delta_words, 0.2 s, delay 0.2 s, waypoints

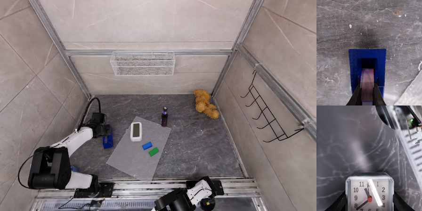R -227 846 -67, -38 91 18, 38 -2 92, 60. L -357 789 426, -11 90 41, 97 0 26, 17. Camera 866, 1 76 64, 100 -1 0

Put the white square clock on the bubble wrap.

R up 30 close 41 L up 30 tipaway 0 close 17
